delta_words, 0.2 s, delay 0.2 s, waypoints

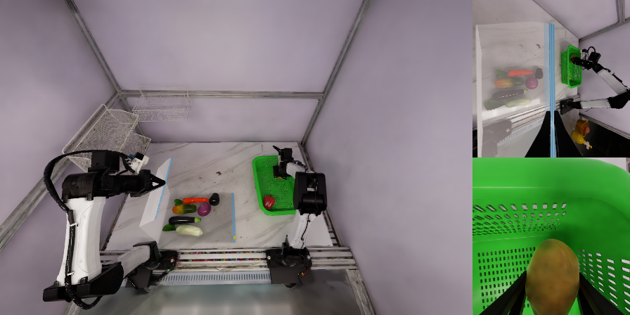R 290 861 574, 11 90 43, 99 -12 1, 62. L -272 561 322, 59 68 43, 75 -67 3, 3. Camera 911, 1 78 63, 100 -2 0

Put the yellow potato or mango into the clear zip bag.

R left 10 up 110 near 10 tipaway 0 close 5 L right 1 up 2 near 2 tipaway 1 close 3
